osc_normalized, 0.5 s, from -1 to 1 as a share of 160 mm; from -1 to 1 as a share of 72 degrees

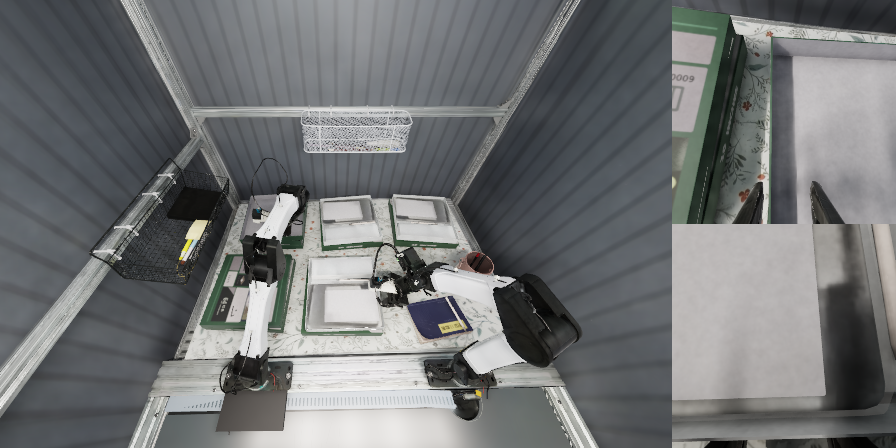R 229 -100 31, -2 56 -83, 100 -2 -3, 50. L 472 317 119, 4 62 -78, 99 6 9, 29. Camera -46 68 798, 63 0 -78, -1 -100 -1

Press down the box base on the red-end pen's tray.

[0.000, 0.093, -0.001, 0.003, -0.002, 0.002, -0.11, -0.001, -0.002, 0.002, 0.001, 0.001, 0.000, 0.35]
